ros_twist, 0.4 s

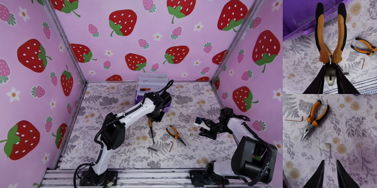R 236 -309 71, 20 42 -88, 90 -43 0, 29. L 310 -12 120, 18 -3 -98, -50 -86 -6, 26. Camera -117 65 880, 64 0 -77, -1 -100 -1

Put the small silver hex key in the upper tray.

right_twist: {linear: {x: 0.000, y: 0.000, z: 0.000}, angular: {x: 0.00, y: 0.00, z: 0.00}}
right_gripper: {position: 0.029}
left_twist: {linear: {x: 0.109, y: 0.046, z: 0.016}, angular: {x: 0.02, y: -0.09, z: -0.68}}
left_gripper: {position: 0.000}
